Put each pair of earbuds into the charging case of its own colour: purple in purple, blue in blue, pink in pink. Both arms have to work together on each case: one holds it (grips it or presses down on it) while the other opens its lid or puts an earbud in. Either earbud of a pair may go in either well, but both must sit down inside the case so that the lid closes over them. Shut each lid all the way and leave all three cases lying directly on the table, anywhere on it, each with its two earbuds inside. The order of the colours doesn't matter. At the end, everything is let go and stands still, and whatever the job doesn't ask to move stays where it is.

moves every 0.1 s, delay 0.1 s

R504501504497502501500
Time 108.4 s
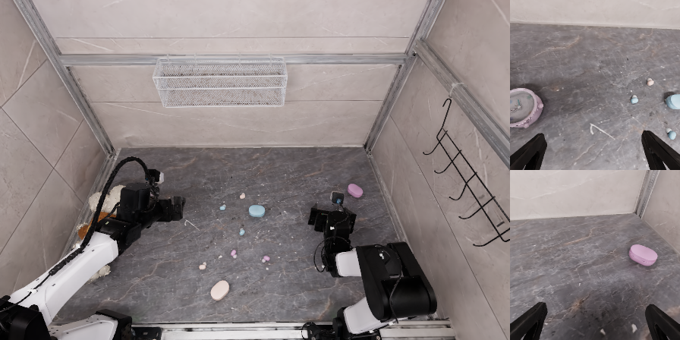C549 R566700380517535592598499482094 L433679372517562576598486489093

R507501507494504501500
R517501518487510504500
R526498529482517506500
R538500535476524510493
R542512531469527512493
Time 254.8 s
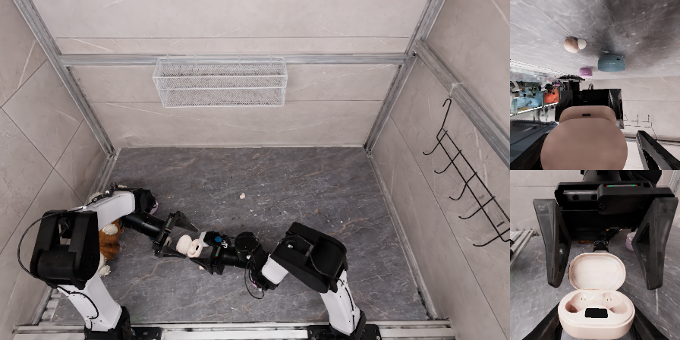C549 R455700340404516523524501597058 L452693342586547479524499597083

R501503501 L490509501512500548500
R501502501 L488510504512499549495
R500502500 L483510511512496545495
R500502500 L482509516510494532494
R500502500 L484505516508494521500
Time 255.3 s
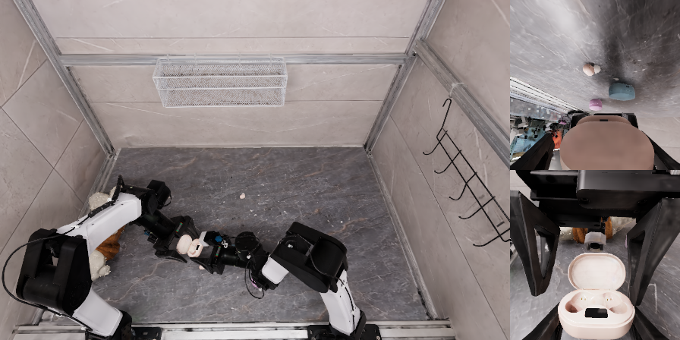C549 R455700341404516523524501597058 L452697339554582480529504596077

R500502500 L488499515508495512500
R500502500 L492496514508497508500
R500502500 L494494513508498506500
R500502500 L496493512508499505500
L497493511507499503500
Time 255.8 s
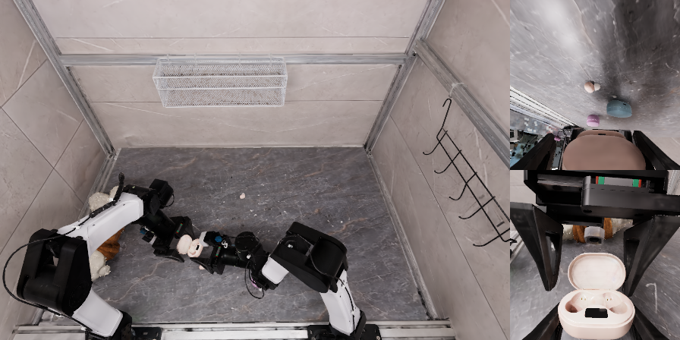C549 R455700341404516523524501597058 L449698341547587484525505597076

L498495508505499502500
L499498504
hold
hold
hold
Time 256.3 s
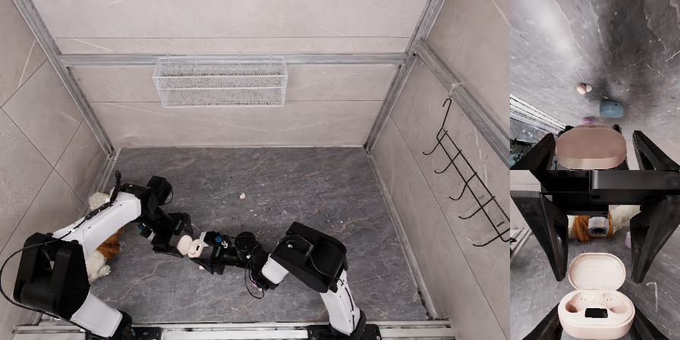C549 R455700341404517523524501597058 L448696343545589488524501597076

hold
R500499500500500500507 L501500500500500499495
L501500500500500499495
L501500499500500499494
L500500499500500500494
L500500499499500500494
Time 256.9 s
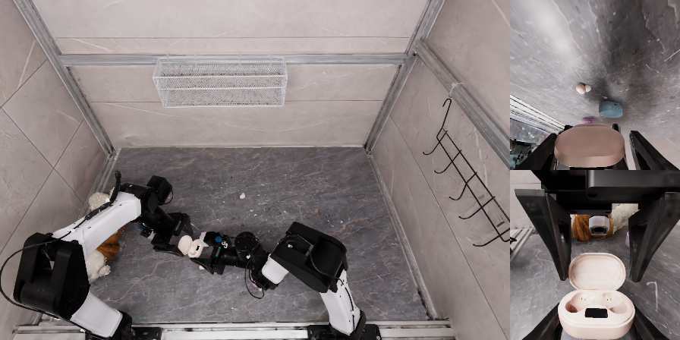C549 R455701341404517523524502597059 L448696343545589488524501597067

L500500499499500500494
L500500499500500500494
L501500500500500499494
R499499498 L501500500500500499494
R499499498 L501500499500500500494
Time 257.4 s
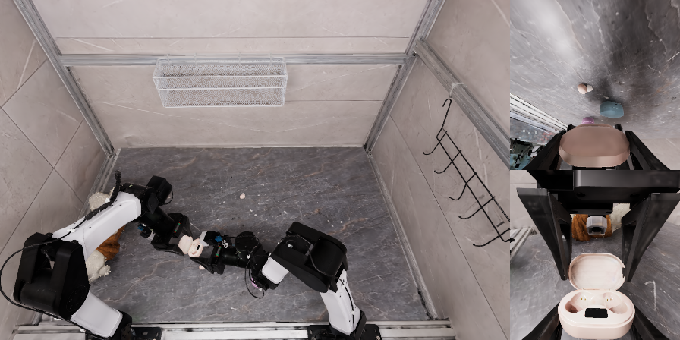C549 R455701341404517524524501597059 L448696343545589488524502597059

L501500499500500500495
L500500499500500500507
hold
hold
hold
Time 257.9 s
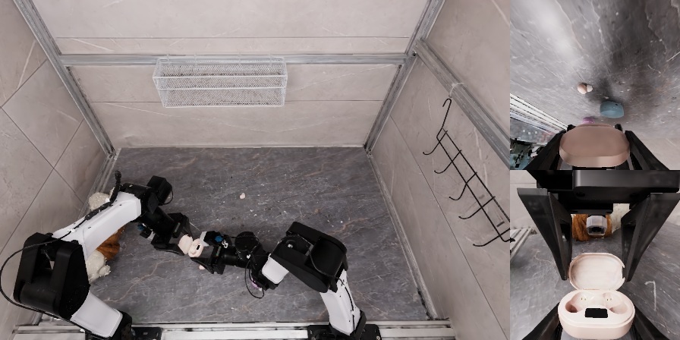C549 R455701341404517524524501597059 L448696343545589488524502597059

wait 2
R504498499500500500514
R507496498
R518491495500500500513
R526483494 L500502499
R537479492500502497500 L498506502499504502500
